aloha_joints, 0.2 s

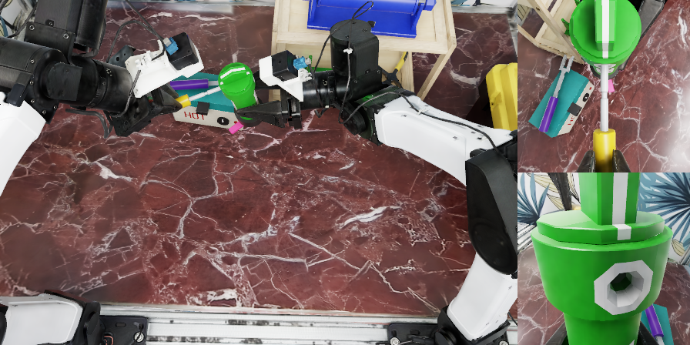R joints 28 107 70 17 -64 -30, 349 47 213, -4 99 -16, 98 7 19, 40. L joints -14 80 86 -64 27 49, 302 148 272, 33 -55 -77, -92 -36 -14, 15. Camera -49 19 822, 41 0 -91, 2 -100 1
[-0.249, 1.390, 1.495, -1.112, 0.463, 0.848, 0.16, 0.482, 1.874, 1.221, 0.298, -1.117, -0.532, 0.43]

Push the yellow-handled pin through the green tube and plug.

[-0.277, 1.410, 1.506, -1.069, 0.464, 0.824, 0.00, 0.485, 1.878, 1.229, 0.298, -1.118, -0.531, 0.00]
